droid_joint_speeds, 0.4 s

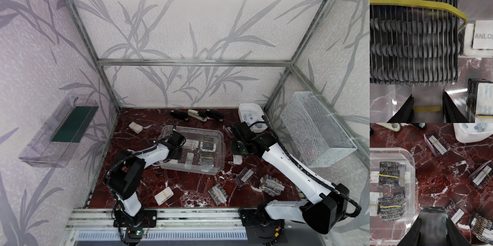R joints 29 75 69 -61 17 34, 278 -200 187, 46 -6 -88, -14 -99 0, 32. L joints -32 98 56 -26 -9 -22, 329 126 36, 40 -8 -91, -15 -99 2, 44. Camera -120 76 883, 63 -1 -77, -1 -100 1

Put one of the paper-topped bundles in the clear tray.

[0.00, 0.00, 0.00, 0.00, 0.00, 0.00, 0.76, 0.00, 0.01, 0.00, -0.01, 0.00, 0.00, 1.00]
